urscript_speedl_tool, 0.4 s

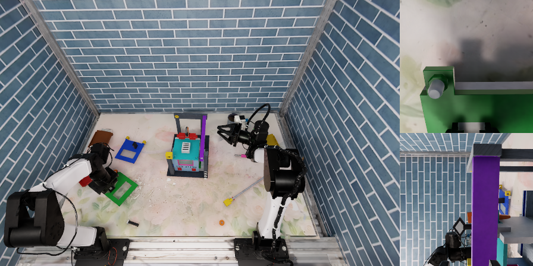R 83 684 566, -92 2 39, 3 100 2, 32. L -413 819 350, -7 100 3, 54 1 84, 28. Camera 875, -1 78 63, 100 2 0

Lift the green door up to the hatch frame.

speedl(in_tool([-0.056, -0.057, -0.093, -0.09, 0.26, -0.02]), a=5) # right
rq_move(169) # right
speedl(in_tool([0.005, 0.041, -0.104, -0.13, 0.05, -0.01]), a=5) # left
rq_move(255) # left
